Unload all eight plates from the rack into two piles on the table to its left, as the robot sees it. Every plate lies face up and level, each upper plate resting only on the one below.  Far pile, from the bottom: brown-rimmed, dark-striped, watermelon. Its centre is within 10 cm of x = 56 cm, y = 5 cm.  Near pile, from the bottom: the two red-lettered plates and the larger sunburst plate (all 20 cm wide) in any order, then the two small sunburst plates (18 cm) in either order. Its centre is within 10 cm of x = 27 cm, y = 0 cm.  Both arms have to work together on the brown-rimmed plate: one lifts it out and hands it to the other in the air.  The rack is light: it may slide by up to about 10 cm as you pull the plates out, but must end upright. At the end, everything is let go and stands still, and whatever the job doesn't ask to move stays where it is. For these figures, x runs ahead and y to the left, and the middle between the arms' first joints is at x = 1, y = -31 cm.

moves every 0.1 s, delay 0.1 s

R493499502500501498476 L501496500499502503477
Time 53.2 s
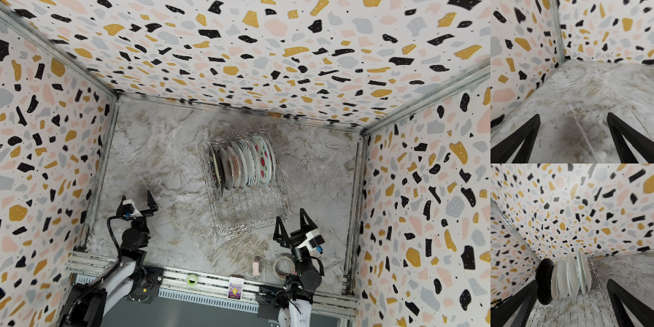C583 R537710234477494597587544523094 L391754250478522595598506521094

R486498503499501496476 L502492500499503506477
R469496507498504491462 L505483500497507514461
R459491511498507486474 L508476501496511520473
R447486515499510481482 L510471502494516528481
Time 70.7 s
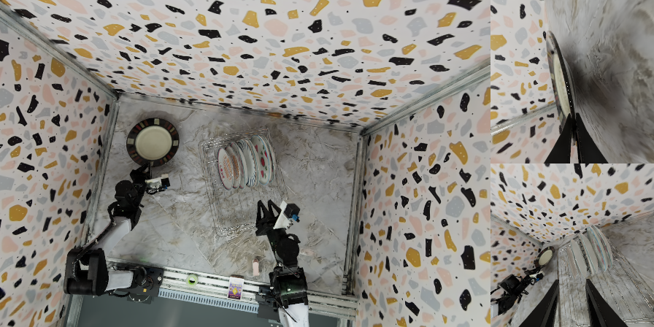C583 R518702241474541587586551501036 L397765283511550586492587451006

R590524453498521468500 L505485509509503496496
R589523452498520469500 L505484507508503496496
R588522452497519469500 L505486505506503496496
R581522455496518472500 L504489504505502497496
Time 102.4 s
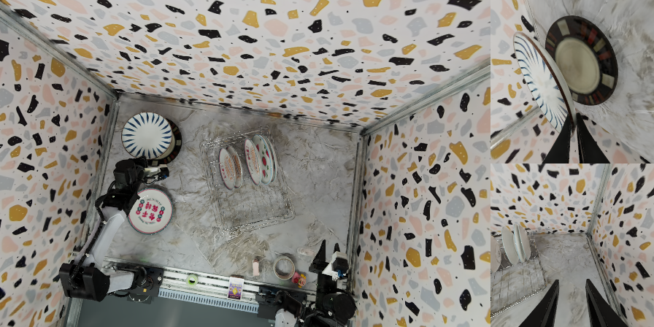C583 R568708211525538589596496474036 L397751286493573568485566427008

L501505498
L501505498
L501505498
L501504499
L500504499
L500503499
L500503499
L500503499
L500503499
L500502500
L500502500
L500502500
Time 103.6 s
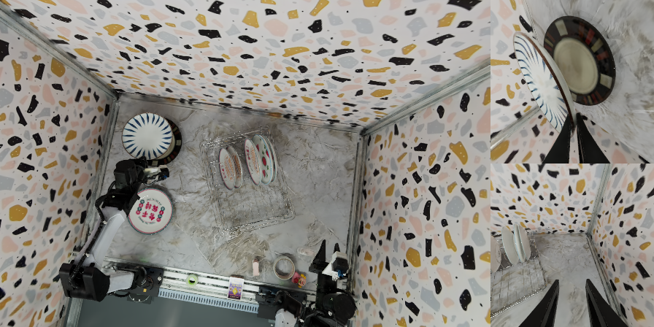C583 R568708211525538589596496474036 L397752286493574567485566426008

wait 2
L505505500500496497493
L510507499500493494493
L513518499501491492493
L514528499501490491493
L512537500501493494493
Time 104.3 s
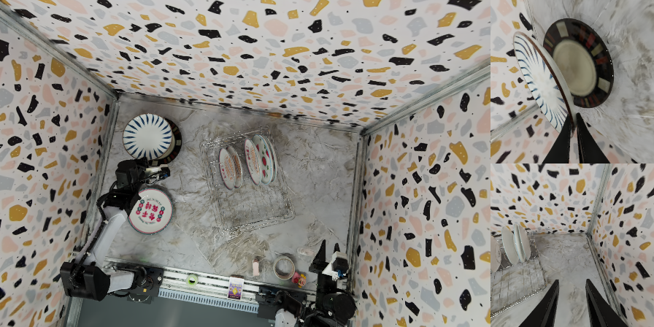C583 R568708211525538589596496474036 L398755285494575566492566425008

L507538502502494496493
L503531505504496498493
L502522508506497499493
L502509511507498500493
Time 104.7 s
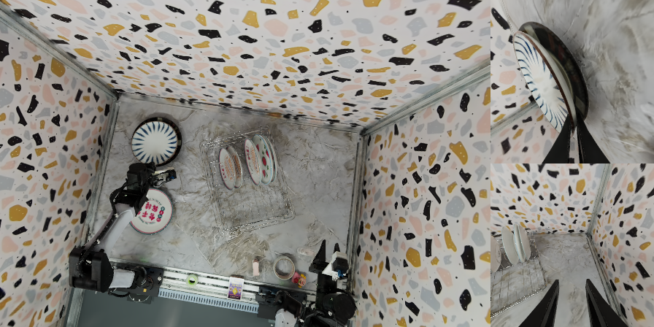C583 R568708211525538589596496474036 L400769282494578562498562422008

L502503511507498500493
L501511500500498501493
L500520490495499501493
L500518489494499502514
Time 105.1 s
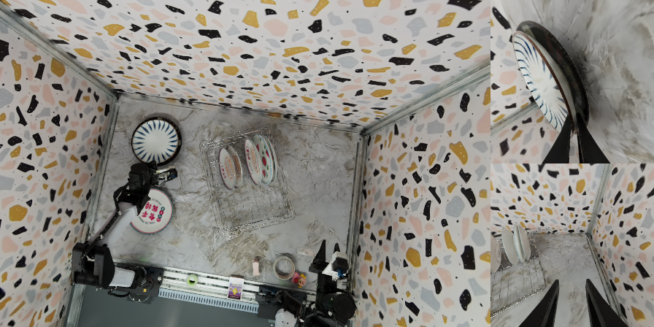C583 R568708211525538589596496474036 L400771284495576565498565424008

L500518489494499502507
L500518489494499502505
L500519488493499502500
L500519488493499502500
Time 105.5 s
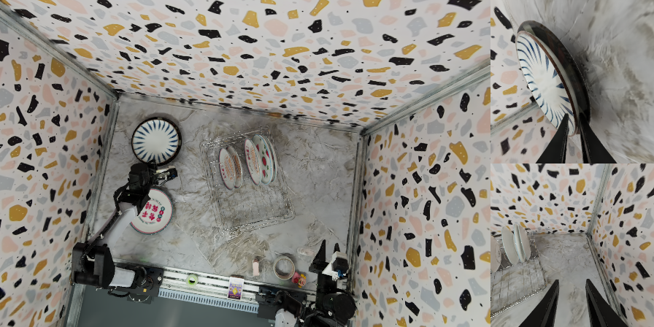C583 R568708211525538589596496474036 L400771285495575566499566425015

L500519488493499502500
L500517488494499502500
L500512484494500501500
L500508480493500501500
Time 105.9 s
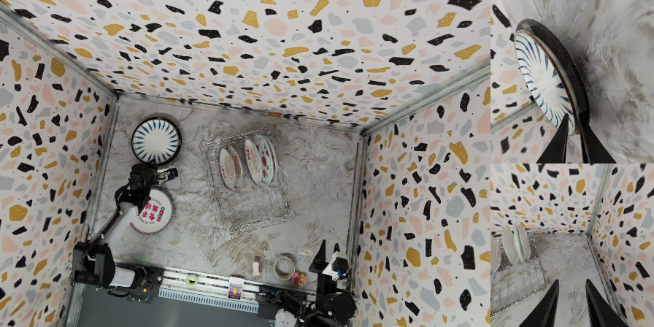C583 R568708211525538589596496474036 L400771285493575566499566425015

L500499472493501501522
L501491464492501501523
L503489461491500500513
L504493464490500498500
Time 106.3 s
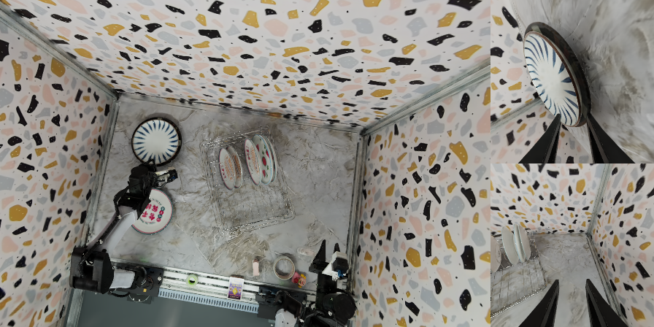C583 R568708211525538589596496474036 L401768281493574567499567426036

L516482467494496492500
L527471464496493486500
L547462462499490479489
L557460463501488475489
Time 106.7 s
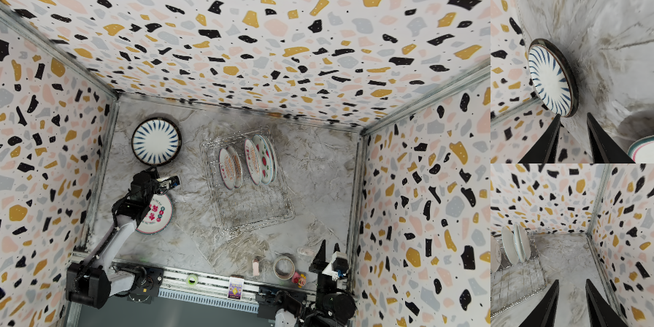C583 R568708211525538589596496474036 L410759273499575567509566426033

L564466464500486473489
L565471466500484472495
L566472471500482471500
L567467476502481470500
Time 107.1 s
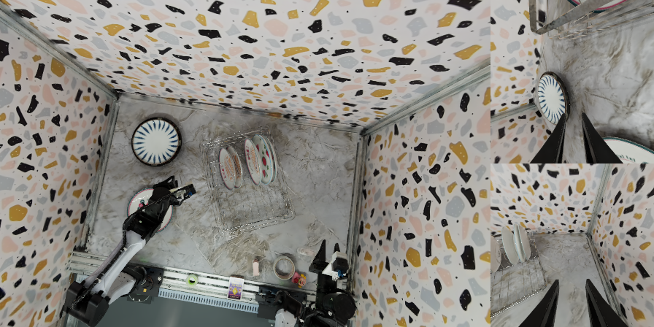C583 R568708211525538589596496474036 L432752263511572569529564429022

L568464481504480469500
L568467483504480469500
L569475486503481469500
L570480489502481469500
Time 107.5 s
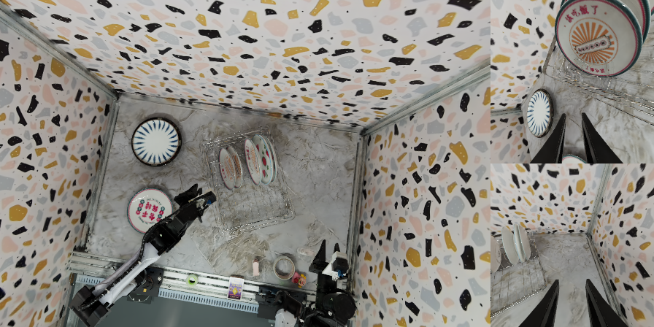C583 R568708211525538589596496474036 L459742256523563574556553437022

L571483492502481469500
L573483494503481468500
L573486499503481467500
L572491503503481467500
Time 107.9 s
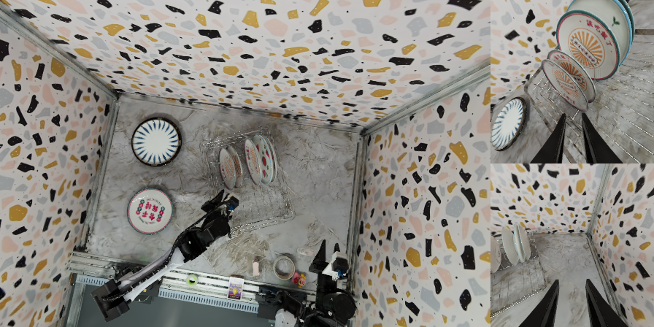C583 R568708211525538589596496474036 L489739250532552579579531447022

L566499513503482467500
L559505520503482468500
L540507523502485475500
L525504522502488481500
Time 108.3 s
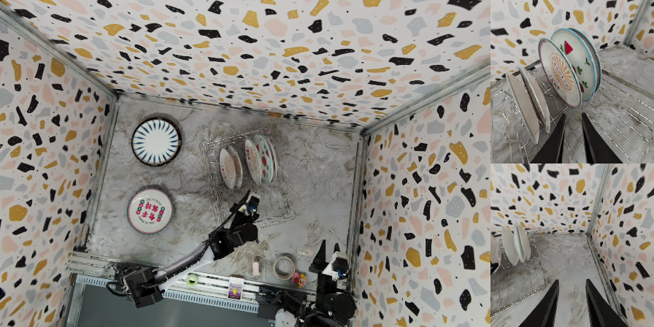C583 R568708211525538589596496474036 L510743252535542584590509458022

L509497516502492488500
L502491511502495493500
L498490507501496497500
L497493506
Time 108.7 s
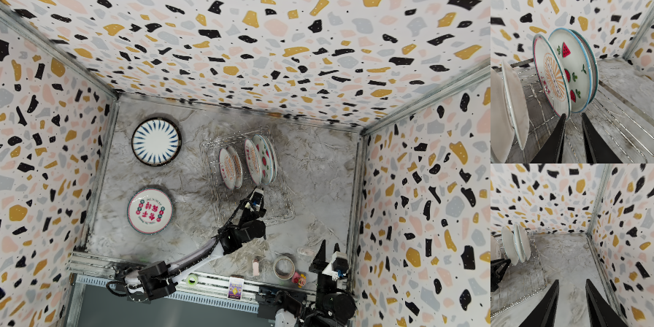C583 R568708211525538589596496474036 L515745256534537586593497464022

L497495506
L496497505
L496500504500499503500
L495504503500499503500
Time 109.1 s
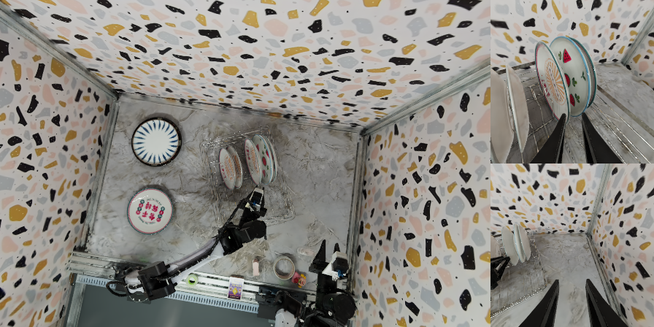C583 R568708211525538589596496474036 L516742256534535587594495466022

L496505503500499503500
L497504502
L498504501
L500502500
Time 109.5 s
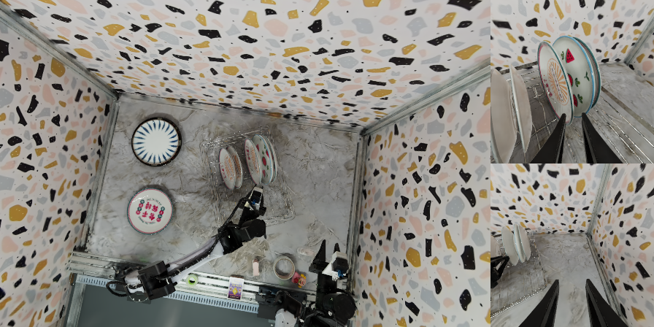C583 R568708211525538589596496474036 L515743257532536588594496467022

hold
hold
L502502503
L503502507500499501500
L506504514
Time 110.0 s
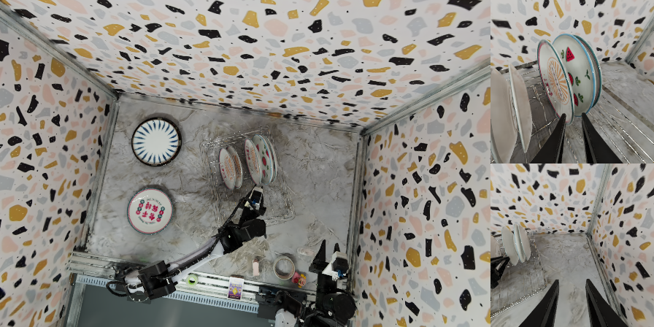C583 R568708211525538589596496474036 L515744258532536588594497467022

L507505520500498501500
L506505519
L504505515
L503503506
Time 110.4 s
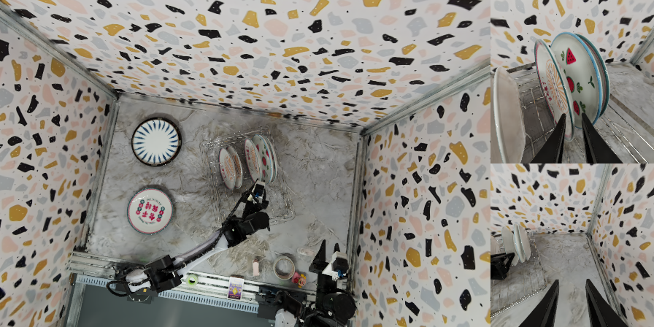C583 R568708211525538589596496474036 L517746264529536589595498470022

L503500501
L504497498
L504497498
L504497498499501499478
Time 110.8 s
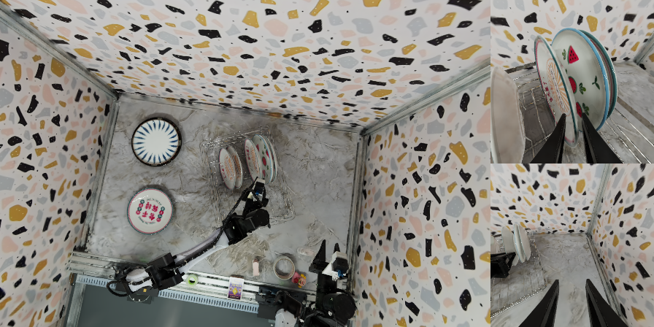C583 R568708211525538589596496474036 L516747265528537589595499470022

L504497498499501499478
L504498499500501499493
L501498499
L501498499
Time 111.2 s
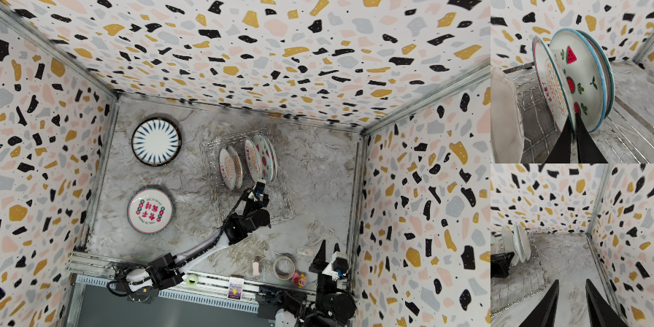C583 R568708211525538589596496474036 L517747265529537588595499470006

L501498499
L499497499501500496496
L496495498502500493496
L490490497504500486496
L484485495506501480496
L482474495507501477496
L483464495507500476496
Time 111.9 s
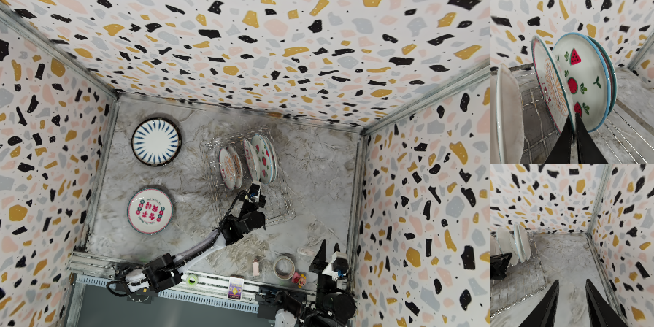C583 R568708211525538589596496474036 L514746264533530590594490469005

L489449497507499479496
L494434499508499481496
L501414500512499485496
L506394500517498487496
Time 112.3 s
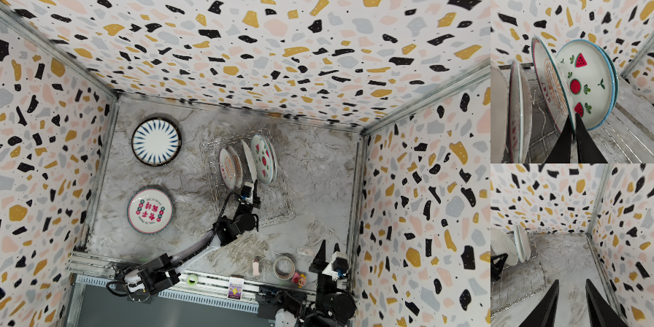C583 R568708211525538589596496474036 L512745263536525590593481469005

L514372500523498491496
L519357498527497495496
L510360487526497503496
L499378476521496511496
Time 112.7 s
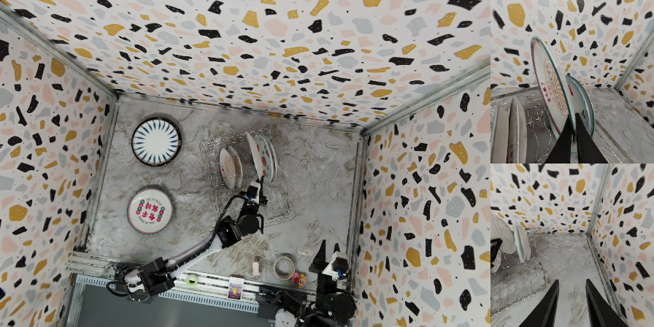C583 R568708211525538589596496474036 L518722266536511593593484466005

L472415464512495522496
L450432456506495527496
L426447454502494528496
L412457455501492526496
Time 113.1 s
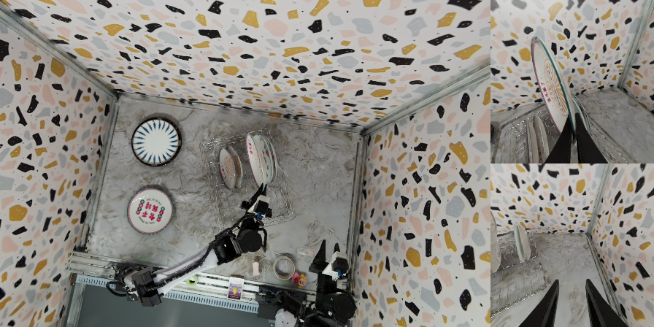C583 R568708211525538589596496474036 L515707255534513593593511465005

L407475459499491524496
L408493464498490524496
L411509467496490525496
L413518468496490525496
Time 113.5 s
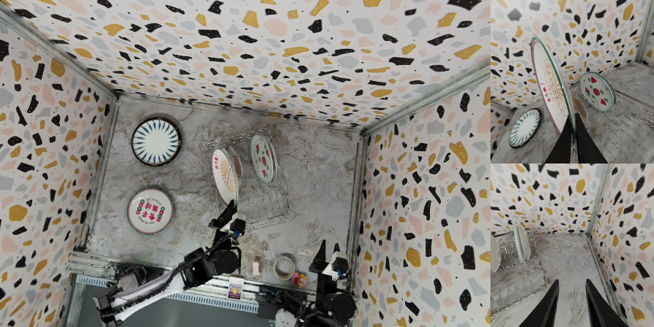C583 R568708211525538589596496474036 L489705243524526594588536468005

L414521468496491524496
L414521469496491523496
L413521472497490522496
L413523474497489522496
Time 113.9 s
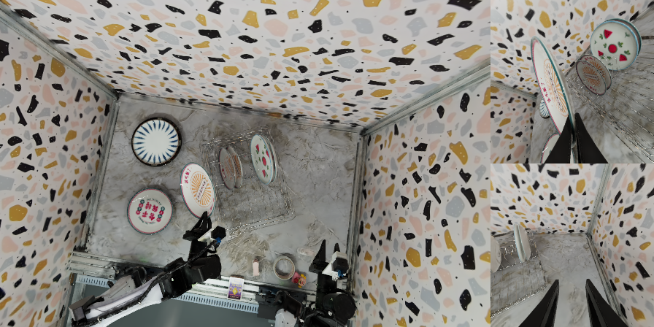C583 R568708211525538589596496474036 L465718233511542590574557465005

L414528475498489522496
L415531475498490523496
L418534477497491524496
L420535478497492525496
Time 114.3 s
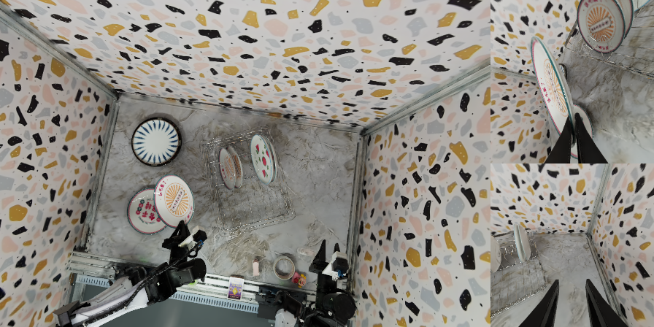C583 R568708211525538589596496474036 L441733224494553585560570461005

L424539480496492525496
L427545481494493526496
L437546484493494524496
L445545487492494522496
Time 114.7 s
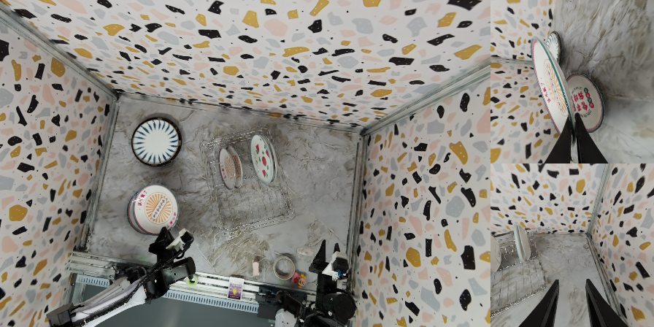C583 R568708211525538589596496474036 L420750216476559577541578454005

L460533492495496517496
L472524496497497514496
L484509500501499508496
L490499502504500506496
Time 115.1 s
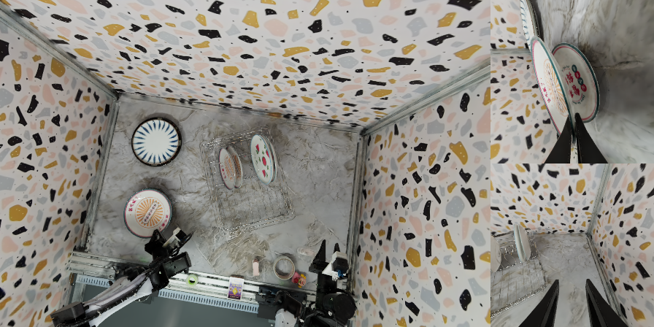C583 R568708211525538589596496474036 L409763212463562569531578446005

L491493503505500505496
L489492503505500505496
L489492502505500506496
L489492502505500506496
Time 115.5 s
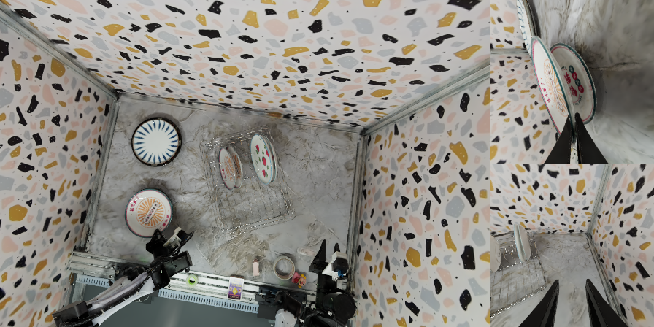C583 R568708211525538589596496474036 L409764212463563568531578445005

L489492502505500506496
L490491503505500505496
L493491503505500504496
L496492503505500502496
L498495503503500501496
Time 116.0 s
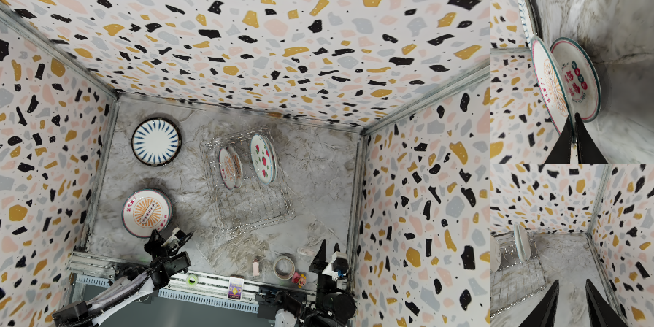C583 R568708211525538589596496474036 L407763212460560570528580447005

L499497502
hold
hold
hold
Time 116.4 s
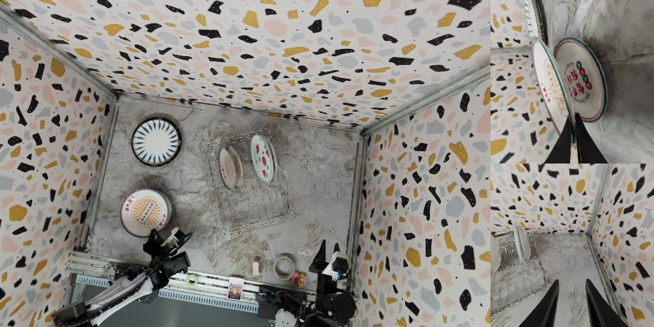C583 R568708211525538589596496474036 L407762213460558571528582449005

hold
hold
hold
hold
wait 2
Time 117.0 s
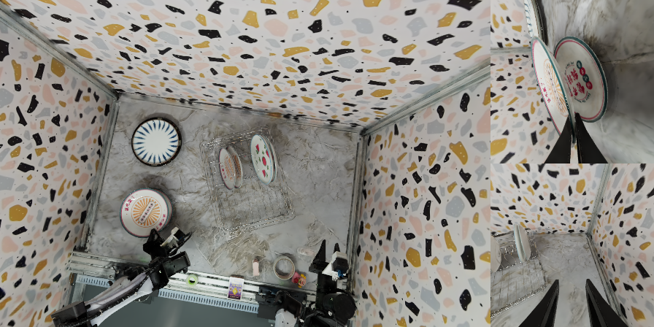C583 R568708211525538589596496474036 L406762213460558571527582449005

hold
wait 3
L501505500
L501510501499500498496
L500519503497500498496
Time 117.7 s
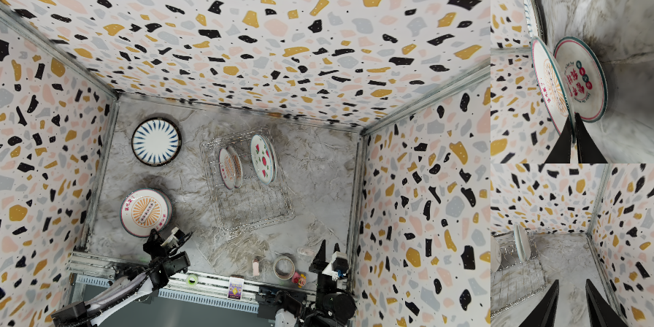C583 R568708211525538589596496474036 L406762213460558571527582449005

L501526505496500498496
L503527505496501497496
L507525504496501496496
L509518503497502495496
